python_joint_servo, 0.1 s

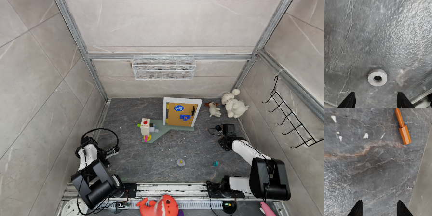R joints -4 76 34 -20 22 -32, 281 -393 63, 40 -42 -82, 26 -80 54, 44. L joints 39 73 38 -55 -1 92, 142 421 49, 1 1 -100, -79 -61 -1, 51. Camera -120 63 901, 64 0 -77, 0 -100 0
right.servo_j([-0.069, 1.321, 0.588, -0.351, 0.390, -0.560])
right.gripper.move(0.044)
left.servo_j([0.689, 1.266, 0.661, -0.957, -0.016, 1.606])
left.gripper.move(0.051)

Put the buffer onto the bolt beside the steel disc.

right.servo_j([-0.095, 1.286, 0.600, -0.542, 0.291, -0.778])
left.gripper.move(0.050)
